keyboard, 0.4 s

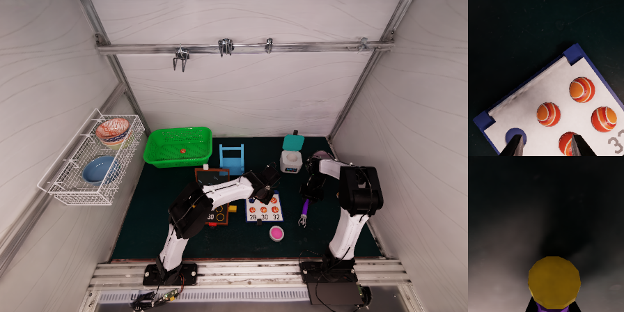R 347 857 423, -10 96 -25, 92 0 -38, 21. L 129 785 433, 26 90 36, 81 0 -59, 39. Camera 874, -1 76 65, 100 1 0

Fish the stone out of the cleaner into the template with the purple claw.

R> a1 r50 w11 i11 q2 l1 x21
